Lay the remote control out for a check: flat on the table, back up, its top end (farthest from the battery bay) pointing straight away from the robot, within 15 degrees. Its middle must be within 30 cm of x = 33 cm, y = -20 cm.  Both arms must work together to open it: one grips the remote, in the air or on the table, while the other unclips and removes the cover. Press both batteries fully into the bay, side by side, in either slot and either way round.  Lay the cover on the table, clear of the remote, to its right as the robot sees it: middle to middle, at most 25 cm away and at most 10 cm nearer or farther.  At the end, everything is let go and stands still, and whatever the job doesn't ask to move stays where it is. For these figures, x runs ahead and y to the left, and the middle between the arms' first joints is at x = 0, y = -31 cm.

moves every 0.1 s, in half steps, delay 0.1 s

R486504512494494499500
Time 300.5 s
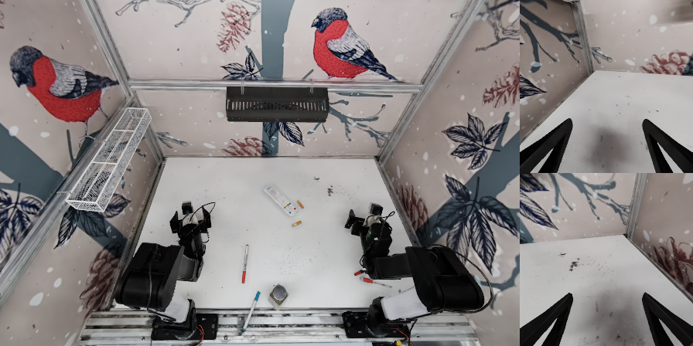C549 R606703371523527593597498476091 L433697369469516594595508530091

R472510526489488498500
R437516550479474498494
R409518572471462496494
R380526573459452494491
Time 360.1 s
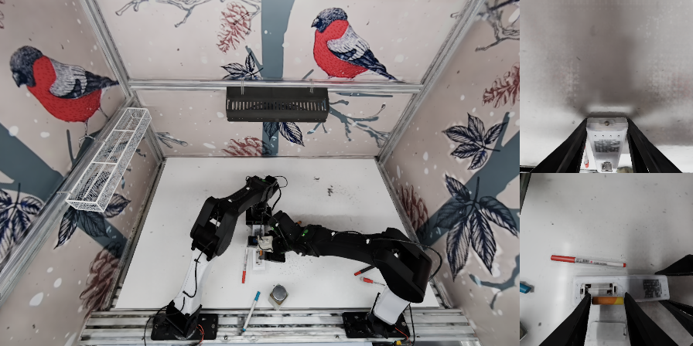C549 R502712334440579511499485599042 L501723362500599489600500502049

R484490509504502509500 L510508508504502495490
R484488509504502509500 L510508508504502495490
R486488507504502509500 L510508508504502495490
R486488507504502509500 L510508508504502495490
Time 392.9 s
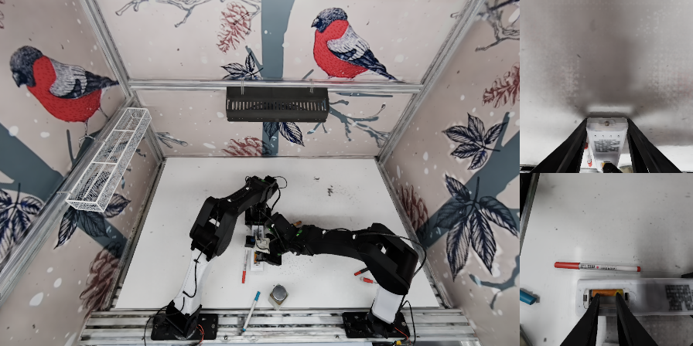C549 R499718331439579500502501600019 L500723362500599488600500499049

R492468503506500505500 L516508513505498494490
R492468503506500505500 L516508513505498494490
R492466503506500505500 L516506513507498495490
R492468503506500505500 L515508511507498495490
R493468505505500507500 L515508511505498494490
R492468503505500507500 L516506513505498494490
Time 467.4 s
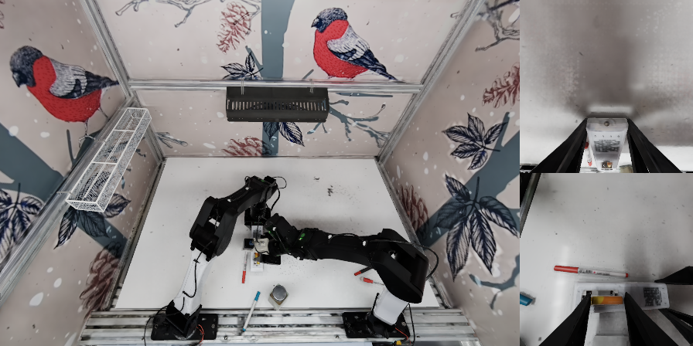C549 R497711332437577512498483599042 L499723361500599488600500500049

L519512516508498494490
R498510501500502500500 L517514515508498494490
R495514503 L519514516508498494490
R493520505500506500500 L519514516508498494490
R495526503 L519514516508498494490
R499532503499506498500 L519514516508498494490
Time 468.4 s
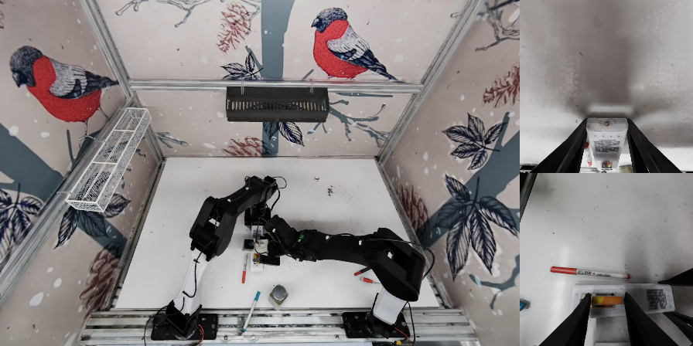C549 R497714333436576512499483599042 L499723361500599488600500500049

R501520502 L517514515508498494490
R502516503 L517514515508498494490
R502514503 L517514515508498494490
R501514502 L517514515508498494490
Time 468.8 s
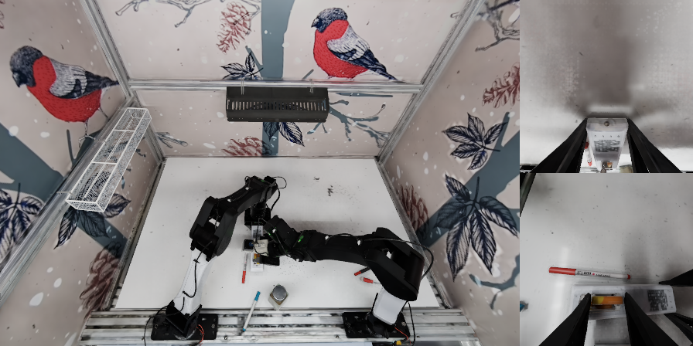C549 R497714333436576512499483599042 L499723361500599488600500500049

R501514502 L517514515508498494490
R501514502 L519512516508498494490
R501510502 L517514515508498494490
R501504502 L519514516508498494490
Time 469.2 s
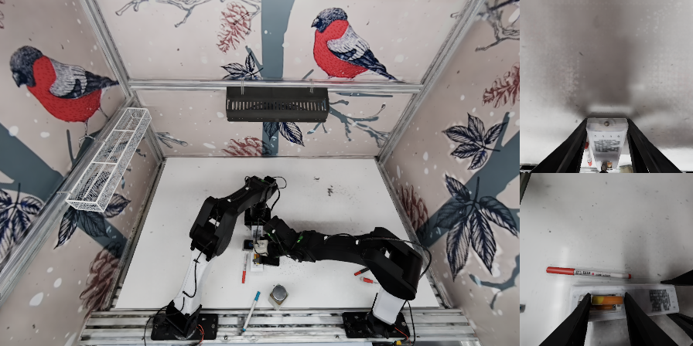C549 R497716333437576513500484599042 L499723361500599488600500500049

L519512516508498494490
L519514516508498494490
L519514516508498494490
L519514516508498494490
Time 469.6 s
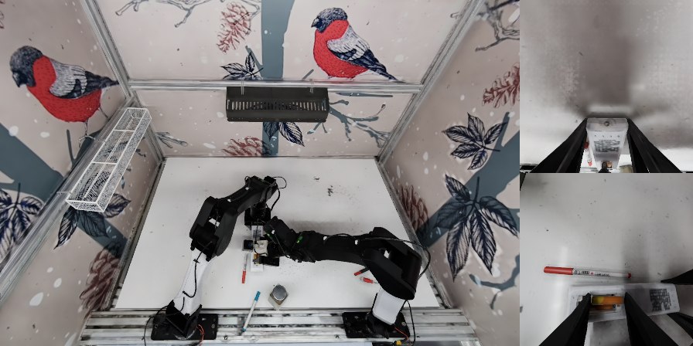C549 R497716333437576514501483599042 L499723361500599488600500500049

R500500493 L517512515508498494490
R498500487 L519514516508498494490
R497498485 L519512516508498494490
R498496482 L519512516508498494490
R497496478 L519514516508498494490
R498494479 L519514516508498494490
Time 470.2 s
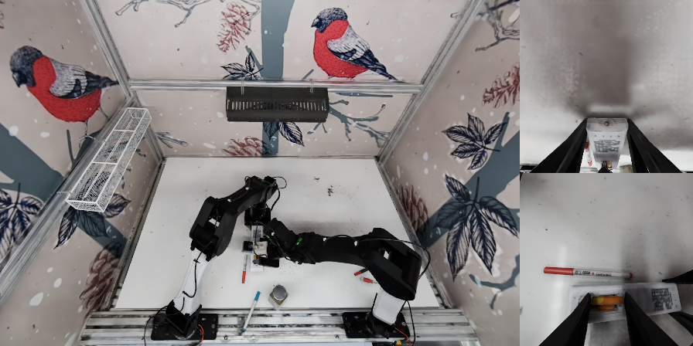C549 R497717332438577515502482598042 L499723361500599488600500500049

R498494479 L519512516508498494490
R498494479496494501500 L517514515508498494490
R498494479496494501500 L519512516508498494490
R498494479496494501500 L519514516508498494490
R498494479496494501500 L519514516508498494490
R498494479496494501500 L519514516508498494490
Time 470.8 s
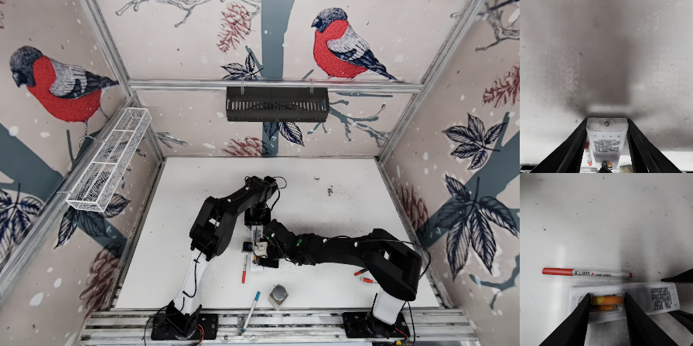C549 R497717332438577517503481598042 L499723361500599488600500500049

R500496483496494501500 L519514516508498494490
R503496491 L519514516508498494490
R503496493 L519512516508498494490
R503496493 L519514516508498494490
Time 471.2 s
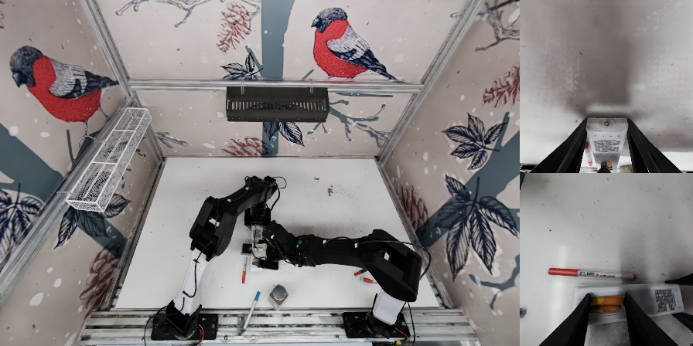C549 R496717331438577516502481598042 L499723361500599488600500500049

R501496494 L519512516508498494490
R501498494 L519514516508500494490
R501498494 L519514516508500494490
L519514516508500494490
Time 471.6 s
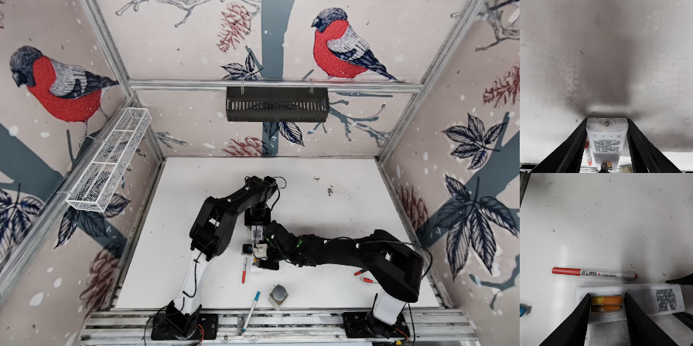C549 R497716330437577514501483599042 L499723361500599488600500501049

L519514516510500493490
L520514518510500493490
R499496503 L520514518510500493490
R499494503 L520514518510500493490
R501488504 L520514518510500493490
R500484507 L520514518510500493490
R500480510 L520514518510502493490
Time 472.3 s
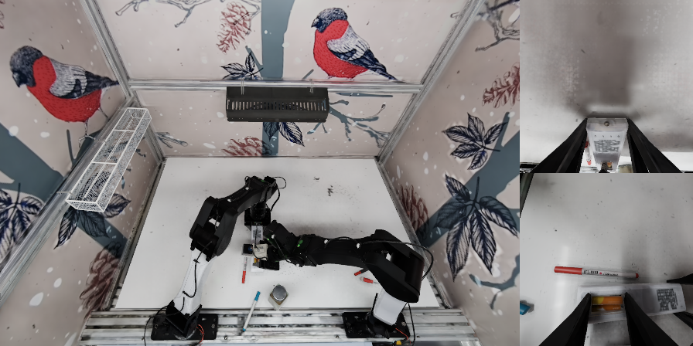C549 R497716330438577513500484599042 L499723361500599487600501502049

R497478514 L520514518510502493490
R496478519 L520514518510502493490
R494476523 L520514518510502493490
R493476525 L520514518510502493490
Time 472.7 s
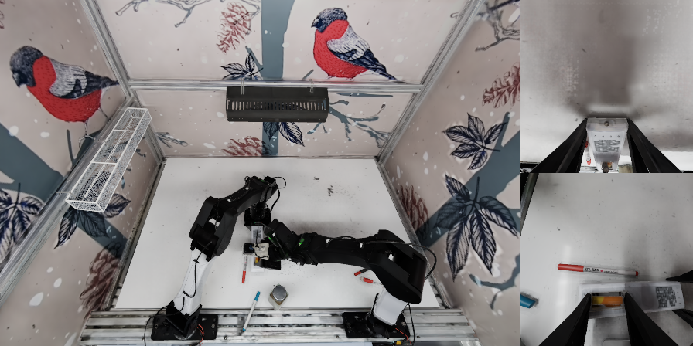C549 R498715329438578511499486599042 L499723361500599487600501502049

R492476530507504503500 L520514518510502493490
R488474535512506504500 L520514518510504493490
R486474536512506504500 L520514518510504493490
R489476537512506504500 L520514518510502493490
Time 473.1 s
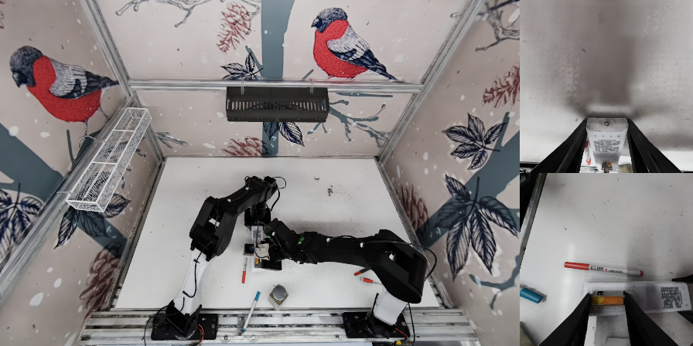C549 R499715328438578507497489599042 L499723361500599487600501502049

R487476538513508505500 L520514518510502493490
R486476536513508505500 L520514518510504493490
R487476538513508505500 L520514518510504493490
R488478535512508504500 L520514518510502493490
